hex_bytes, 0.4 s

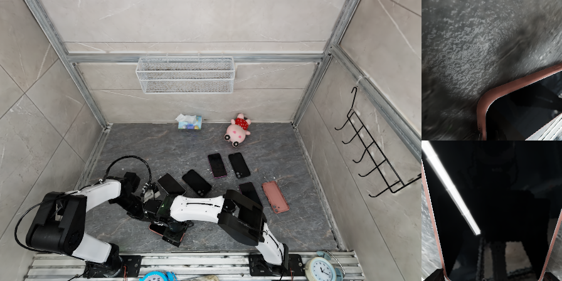R -122 865 230, 2 100 -4, 38 3 92, 72. L -249 868 284, 50 84 -22, 77 -55 -32, 12. Camera 888, 0 77 64, 100 0 0

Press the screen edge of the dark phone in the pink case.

8008047FF8008008003787F77ED7F48198147F1E09
